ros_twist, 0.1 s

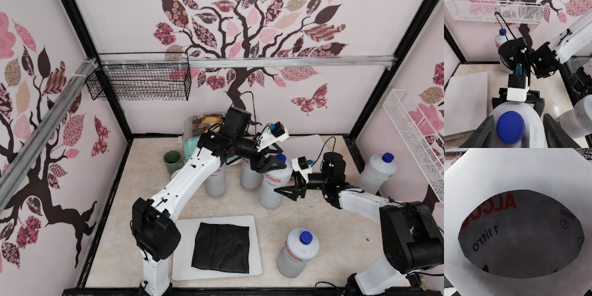R 331 -91 217, 11 99 -10, 99 -12 -2, 77. L 324 -79 347, 0 -91 -42, -100 -1 2, 54. Camera -128 87 918, 66 1 -75, -1 -100 -2

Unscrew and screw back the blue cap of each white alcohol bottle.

right_twist: {linear: {x: -0.001, y: 0.000, z: -0.004}, angular: {x: -0.01, y: 0.03, z: 0.00}}
right_gripper: {position: 0.036}
left_twist: {linear: {x: 0.000, y: 0.000, z: 0.000}, angular: {x: 0.00, y: 0.00, z: 0.00}}
left_gripper: {position: 0.054}
